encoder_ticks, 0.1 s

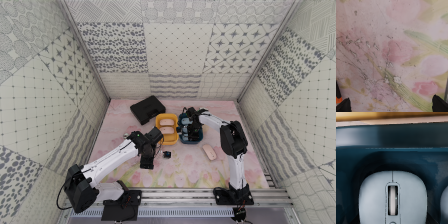R joints 26 124 95 -61 -10 -63, 357 -100 25, -9 15 -98, 100 -3 -9, 59. L joints -43 74 62 -70 -2 52, 170 151 137, 10 -9 -99, -99 9 -11, 92. Camera -109 63 883, 63 -1 -78, 0 -100 1
2340,3459,3131,1352,1936,1333,59,1558,2892,2751,1251,2030,2644,92

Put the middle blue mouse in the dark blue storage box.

2339,3461,3139,1352,1943,1337,54,1558,2892,2751,1251,2030,2644,93
